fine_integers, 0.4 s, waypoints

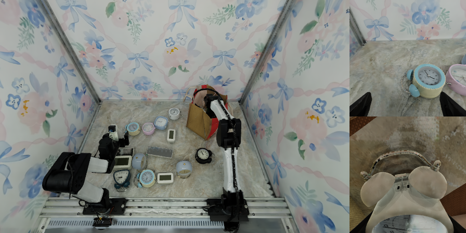R 484 -265 33, 0 0 -100, 57 -82 0, 78. L 376 298 105, 96 3 -27, 2 -100 -4, 92. Camera -120 -42 884, 63 0 -78, 0 -100 0
48377,-26455,3327,29918,9462,21,7825,37553,29824,10478,-24687,174,-18726,9180

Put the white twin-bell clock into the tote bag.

48138,-26161,2751,29941,9496,-156,9094,37558,29818,10481,-24688,178,-18728,9180
